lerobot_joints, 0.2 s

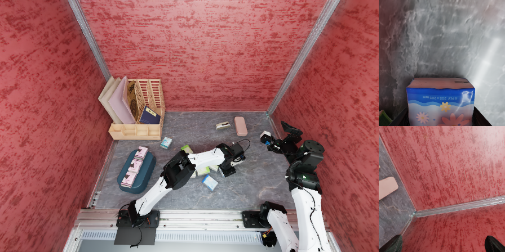R joints -16 42 43 -8 -20 -74, 300 -332 340, 99 6 -11, 13 -29 95, 82. L joints -60 139 114 -50 2 7, 253 -160 18, 9 -25 -96, -93 -38 1, 55. Camera -120 59 879, 63 0 -77, 1 -100 0
{"right_j1.pos": -15.7, "right_j2.pos": 41.7, "right_j3.pos": 43.2, "right_j4.pos": -7.8, "right_j5.pos": -20.0, "right_j6.pos": -74.3, "right_grip.pos": 92, "left_j1.pos": -60.2, "left_j2.pos": 138.8, "left_j3.pos": 114.1, "left_j4.pos": -49.7, "left_j5.pos": 2.1, "left_j6.pos": 6.7, "left_grip.pos": 62}

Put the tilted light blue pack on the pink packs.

{"right_j1.pos": -15.7, "right_j2.pos": 41.7, "right_j3.pos": 43.2, "right_j4.pos": -7.8, "right_j5.pos": -20.0, "right_j6.pos": -74.3, "right_grip.pos": 92, "left_j1.pos": -60.0, "left_j2.pos": 137.1, "left_j3.pos": 117.6, "left_j4.pos": -55.0, "left_j5.pos": 2.1, "left_j6.pos": 6.7, "left_grip.pos": 51}
